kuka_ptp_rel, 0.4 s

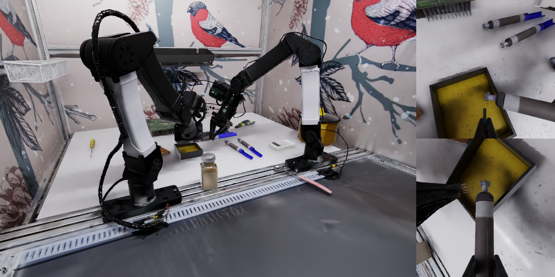R joints 40 99 62 -32 -27 7, 234 -7 76, -6 56 -83, 60 -64 -48, 18. L joints -50 78 25 11 -18 -22, 250 79 72, 68 -35 -64, -39 -92 8, 3. Camera -511 336 390, 85 -37 -37, -40 -92 0

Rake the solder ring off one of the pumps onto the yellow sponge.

R: PTP_REL {A1 0.02, A2 -0.05, A3 -0.05, A4 0.14, A5 0.12, A6 0.18}
R: GRIP(0.0)
L: PTP_REL {A1 0.05, A2 0.77, A3 0.18, A4 0.64, A5 0.01, A6 0.05}
L: GRIP(0.0)
